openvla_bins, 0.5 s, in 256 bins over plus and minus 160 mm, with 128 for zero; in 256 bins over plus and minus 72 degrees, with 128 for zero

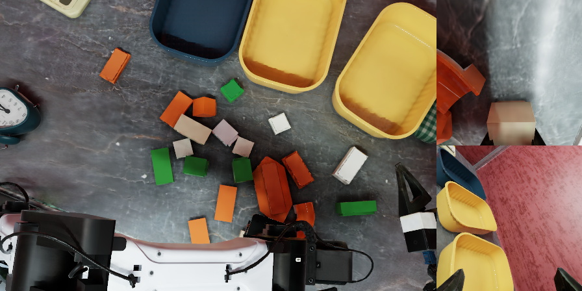R 294 24 555, -44 -89 12, 47 -34 -81, 81. L 68 177 706, -2 15 99, -34 93 -15, 31. Camera 743, 2 -15 -99

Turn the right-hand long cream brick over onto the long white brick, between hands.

128 128 128 128 128 128 219 129 119 87 121 146 119 0
